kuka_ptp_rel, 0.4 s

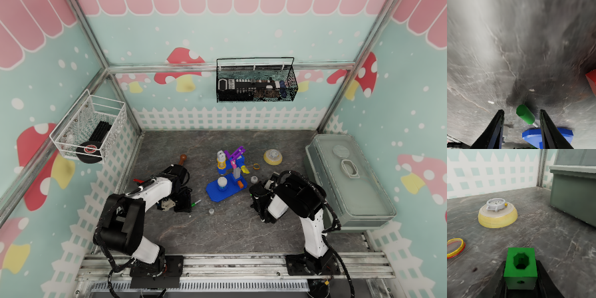R joints 38 121 33 54 67 32, 365 -214 26, 84 -51 -20, -52 -85 1, 30. L joints -14 89 47 -44 14 -113, 240 205 23, 2 -25 -97, 99 16 -2, 40. Camera -115 47 883, 63 -1 -78, -1 -100 0

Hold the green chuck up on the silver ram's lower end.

R: GRIP(17.3)
L: PTP_REL {A1 1.13, A2 -0.78, A3 -0.99, A4 0.44, A5 0.43, A6 -0.61}
L: GRIP(40.0)
